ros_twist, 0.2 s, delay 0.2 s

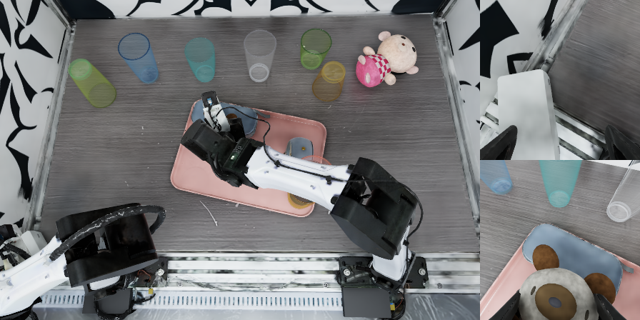R 337 81 108, 72 17 -67, 27 -96 4, 61. L 37 480 91, 51 32 -80, 46 -89 -6, 89. Camera 2 1 873, 31 3 -95, 0 -100 -3

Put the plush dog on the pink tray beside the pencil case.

right_twist: {linear: {x: -0.018, y: 0.031, z: -0.038}, angular: {x: -0.01, y: 0.03, z: 0.13}}
right_gripper: {position: 0.054}
left_twist: {linear: {x: -0.042, y: 0.033, z: -0.024}, angular: {x: -0.07, y: -0.05, z: 0.15}}
left_gripper: {position: 0.090}
